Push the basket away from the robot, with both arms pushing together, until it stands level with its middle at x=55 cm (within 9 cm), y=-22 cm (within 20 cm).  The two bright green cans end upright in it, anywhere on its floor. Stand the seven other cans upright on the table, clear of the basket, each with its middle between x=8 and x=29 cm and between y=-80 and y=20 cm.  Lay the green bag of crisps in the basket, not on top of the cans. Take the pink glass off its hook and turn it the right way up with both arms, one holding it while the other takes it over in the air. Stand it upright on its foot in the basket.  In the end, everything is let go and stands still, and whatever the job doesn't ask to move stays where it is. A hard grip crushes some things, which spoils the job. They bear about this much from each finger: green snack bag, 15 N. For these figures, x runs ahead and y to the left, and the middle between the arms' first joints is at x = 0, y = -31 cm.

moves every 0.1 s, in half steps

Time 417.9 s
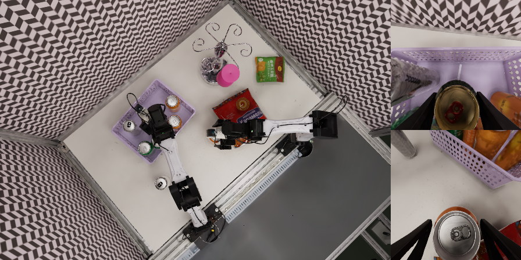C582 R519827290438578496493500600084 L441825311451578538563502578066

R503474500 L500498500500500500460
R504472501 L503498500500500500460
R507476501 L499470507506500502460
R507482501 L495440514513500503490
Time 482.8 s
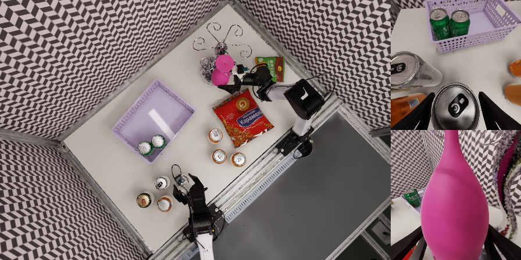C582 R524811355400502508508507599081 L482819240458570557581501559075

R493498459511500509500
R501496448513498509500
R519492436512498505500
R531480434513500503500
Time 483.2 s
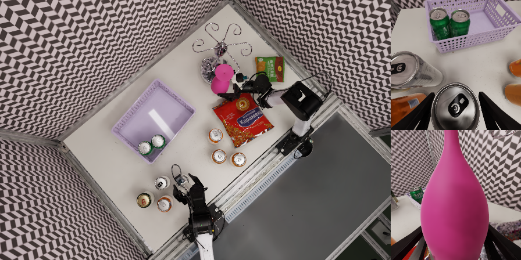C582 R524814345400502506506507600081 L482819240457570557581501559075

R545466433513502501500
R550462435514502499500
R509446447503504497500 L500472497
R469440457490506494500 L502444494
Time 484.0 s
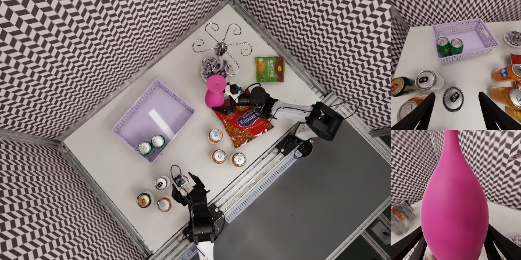C582 R516797327400506504505515599081 L482798242457566562581498558075

R454472507461518484500 L502430483491500498500
R471478509472514489500 L503458484491500498500
R472466505474510493500 L502454491494502498500
R470462503473510495500 L502446494496502499500
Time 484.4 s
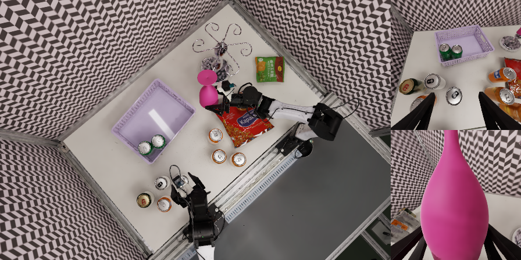C582 R509796327402517509514533593081 L482786242457566562581498558075

R463454497471508496500 L500426500500502500500
R470456498479506500500 L502442501
R473466500477506499500 L502446501500504500500
R472476502473508495500 L499444504500506500500
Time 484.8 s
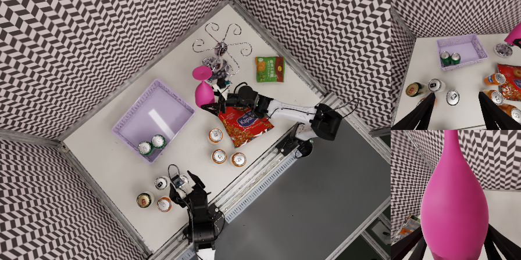C582 R505792326403521510518544588081 L482774244456563564581497558075

R464468498470506495500 L498426511504508501500
R473466497477506499500 L502446507503508500500
R473464497474506499500 L504456522510512501495
R470466498470508498500 L501460538516516503495
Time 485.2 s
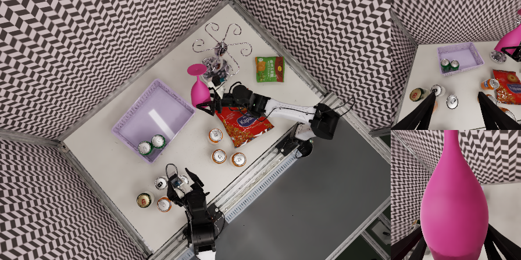C582 R501790325404526510523556580081 L480765246456559568582495557072

R467462498471506496500 L497456546520516504493
R466458496466506496500 L494452567533520508500
R464460495460508494500 L495452581545524510500
R461462495454510492500 L493464593550526512491
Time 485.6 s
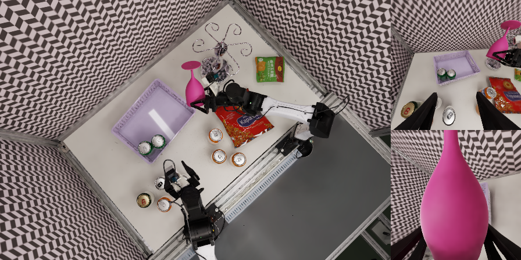C582 R495786324405531508528568568081 L477762255458549576585491553065

R461464493450510490500 L495472600555528514495
R464466492448510489500 L495462602559528515495
R465468491448510489500 L494450601565528517500
R467470489448510489500 L495442600566528518495
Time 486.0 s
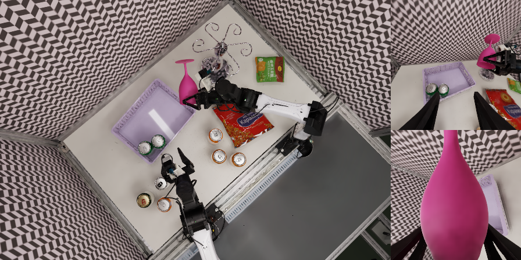C582 R489782323408538505536581547081 L474765269462530588589485543058

R468470485447508491500 L495444600566528518490
R468470485445508489500 L496442595567528521492
R466468484445506489500 L497440591567528521500
R466468484445506489500 L498438587569528521490
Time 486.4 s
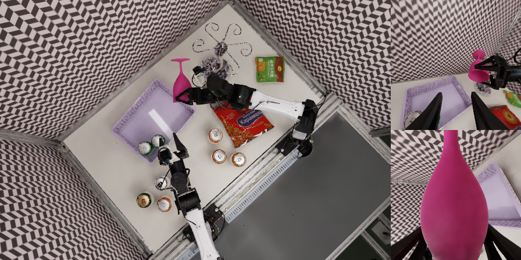C582 R483778323410544501543588522081 L470765285470506595593481531047

R469468481445506489500 L498436584569528521495
R473474479450504490500 L500442575566526518495
R477476480457502491500 L502446561559524518500
R485480481464502492500 L507448543552520517500
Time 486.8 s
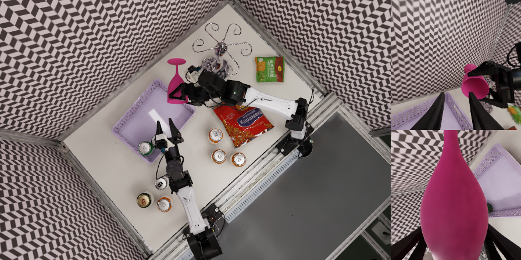C582 R478776321412548494548588499081 L467766299478483596596481519041

R488482484473500495500 L512448526545518516500
R489480485476500497500 L511450518538514512500
R489478488480498498500 L511450515530512511500
R489478488482498500500 L508458515526512510500
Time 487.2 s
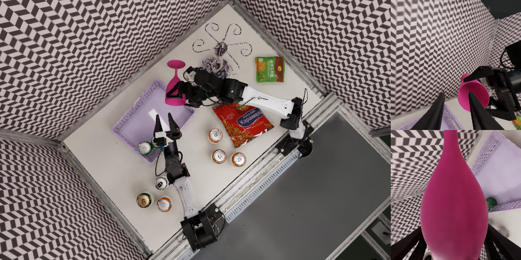C582 R476775321414550491550586488081 L466765303482471594597482513041

R491478489486498501500 L508470515519510509500
R492480491487498502500 L508480515515510508500
R489478491487498502500 L508486515512510505500
R489476491489498504500 L508486515512510505500
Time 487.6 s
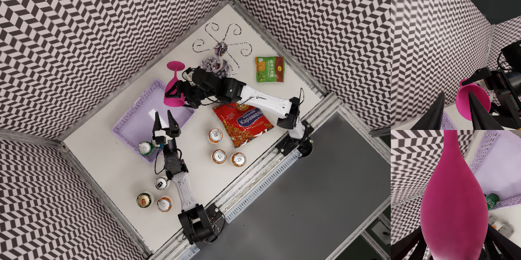C582 R475775320414550488552583481081 L466763306483464592598483511041

R489476491490496502500 L508488515510510504500
R494480492495496503500 L509488511507510504500
R497482492497496503500 L510488506506508505500
R500484494499496504500 L510486504505508504500
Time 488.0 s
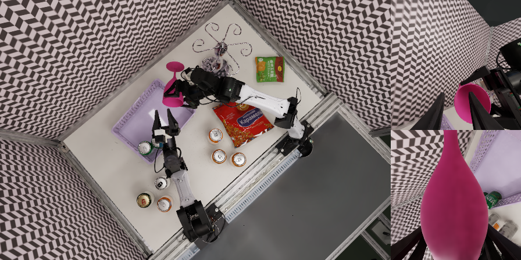C582 R474774320415551487552582477081 L466763307484462591598483510041

R498484493500496506500 L510488504505508504500
R498482493500494506500 L509492505503508503500
R497482495500496506500 L510492506503508503500
R498482496503496505500 L507494504500506503500
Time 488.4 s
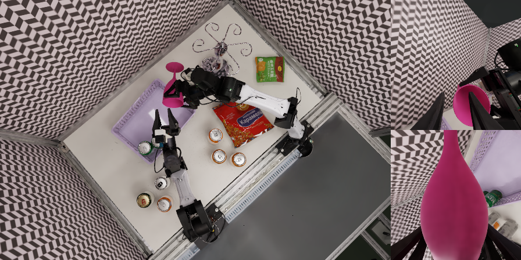C582 R474773319415550486552582477081 L466762307486460591598484508041

R498490499 L506498502
hold
hold
hold
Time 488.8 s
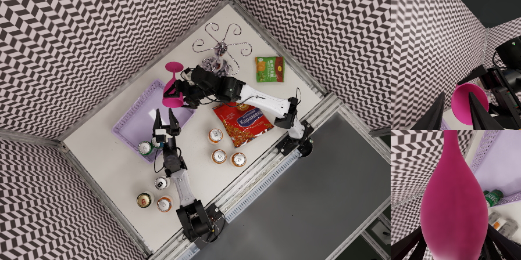C582 R474772319414549485551583478081 L467762308489460591599485506041

hold
hold
L494508519501500498495
L490514536501500498495
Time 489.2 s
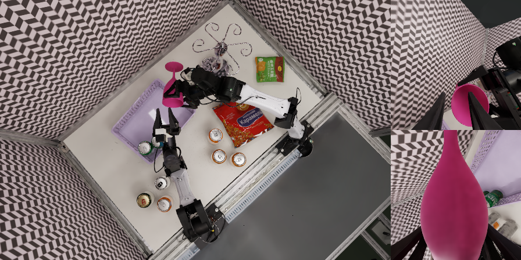C582 R474772319414549485551583479081 L467762308489459591599485506038

L489516533501500498495
L495518533
L500510527
L502502528
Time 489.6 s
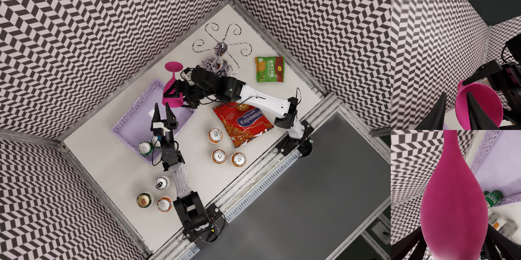C582 R474772319414549485551583479081 L465765314489460591599485506034

L503504524
L504506520
L503506518
L503506518
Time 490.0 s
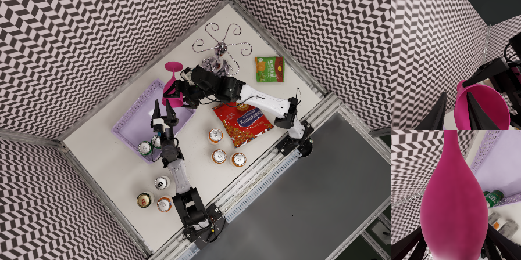C582 R474772319414549485551583479081 L465765318490460591599485504034

L501506520
L501506520
L501506514
L501506508
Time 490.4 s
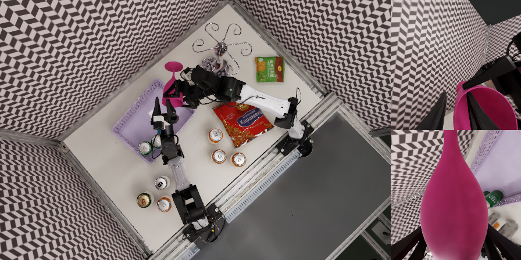C582 R474772319414549485551583479081 L465766320490459591599485504034

L499506504
L499506504
L500506503
L500506503
L500504503
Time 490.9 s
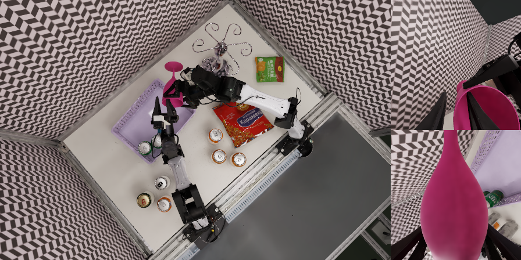C582 R474772319414549485551583479081 L465766320489459591599484505034

hold
hold
hold
hold
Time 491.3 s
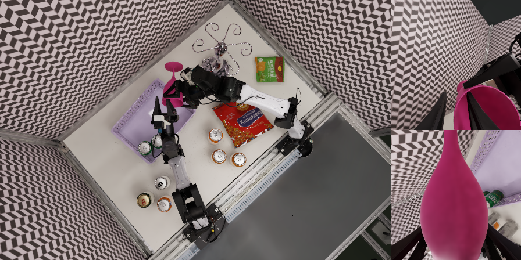C582 R474772319414549485551583479081 L465766321488459590599484506034

hold
hold
hold
L502502501500502500494
L500500500500502500494
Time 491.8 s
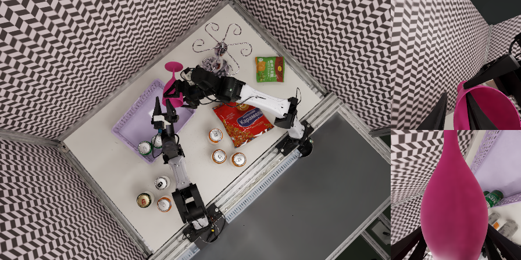C582 R474772319414549485551583479081 L465766321488459590599484506031

L503500500500502500489
L501500498500500500489
L501500498500500500489
L498500499500500500489
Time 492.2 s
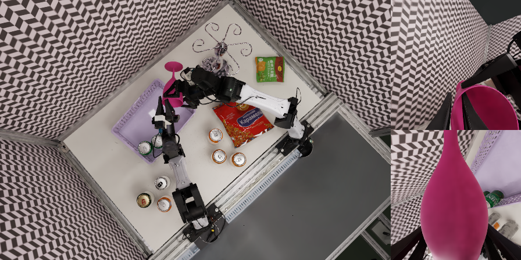C582 R474772319414549485551584479081 L466766321489459590599485505016

L496502499498500499491
L497502500498500499492
L496500499500500494493
L493500499499498492493
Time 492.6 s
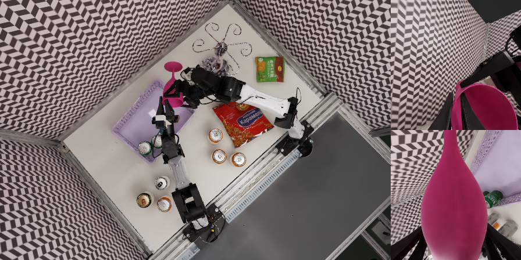C582 R474772319414549485551583479081 L466767321491459591599489505012

L491498498501498490495
L491498498502498491495
L493498499502498491504
L493498499502498491500
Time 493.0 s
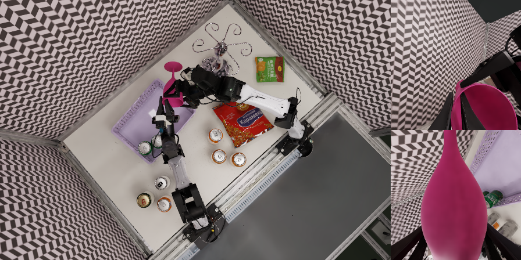C582 R474772319414549485551583479081 L466767321491459591599489505012

R498498499499500502514 L493498499501498493500
R498498499499500502508 L493498499501498493500
L494498498
R504504498 L506498500499500510500
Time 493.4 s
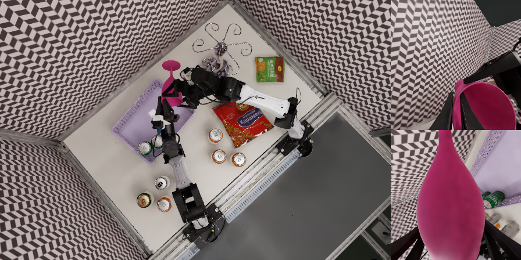C582 R473771319413548486550584479088 L464767321486460590598479506011

R506504500 L511496499498502514500
R506504500 L511496499498502514500
R530490505 L511496499499502513500
R554476508 L511496499501504511500
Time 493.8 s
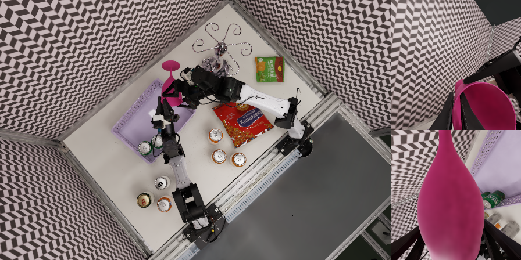C582 R474772319413548486550584478088 L465767321487460591598482506011

R579462511 L510494498501504508500
R591448508 L503494497
R597440511 L495494496
R571452510 L495494496
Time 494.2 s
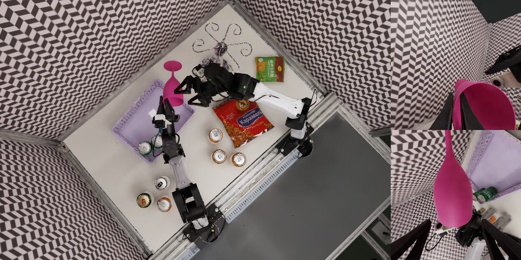C582 R486765320414549485551583477088 L466767321490460591599485504011

R573472505507492498500 L485496490494496498500
R578492499510488495500 L474500485484492497500
R595504498509484492500 L463504478476490494500
R574494498508488497500 L473506482478492494500
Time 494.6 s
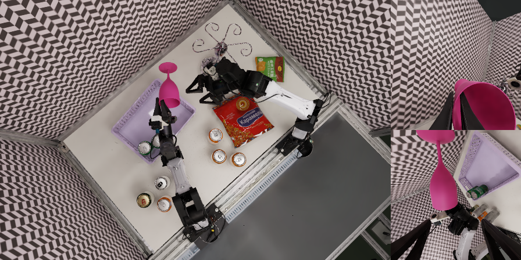C582 R498765321416552483555581480088 L462765319486464592598485509011

R572494494511484499494 L474518485473492492500
R573506487515480498494 L472534489467492489500
R588524485517476493500 L462542485460490488500
R569514491514482496500 L469536486467492489500
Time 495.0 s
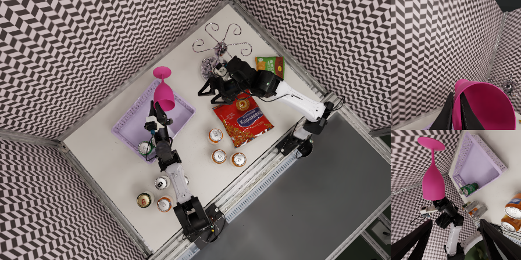C582 R509768319420555479558580488083 L457765316480475595597483516011

R572510488514480496500 L469534486467492489500
R574514485515478498500 L469532486465492491500
R588524485515476495500 L463528481463490491500
R572516488512480495500 L471514485471492493500
